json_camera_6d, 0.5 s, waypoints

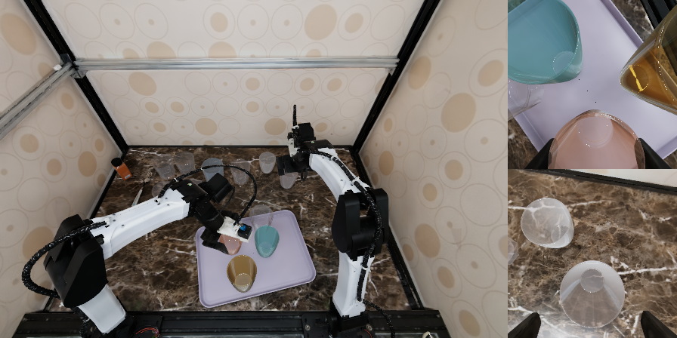R 147 -7 869, -10 18 98, 98 -13 13, 93. L -73 223 706, 42 70 57, -40 71 -58, 74. Camera 798, 1 -64 -77
{"right": {"position": [0.147, -0.007, 0.869], "rotation": [-0.149, -0.975, 0.167, 0.983, -0.128, 0.128], "gripper": 0.093}, "left": {"position": [-0.073, 0.223, 0.706], "rotation": [0.812, -0.015, -0.583, -0.402, 0.711, -0.577], "gripper": 0.074}}

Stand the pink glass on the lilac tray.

{"right": {"position": [0.147, -0.011, 0.869], "rotation": [-0.155, -0.975, 0.161, 0.982, -0.135, 0.131], "gripper": 0.093}, "left": {"position": [-0.053, 0.235, 0.703], "rotation": [0.786, -0.027, -0.618, -0.432, 0.692, -0.579], "gripper": 0.070}}
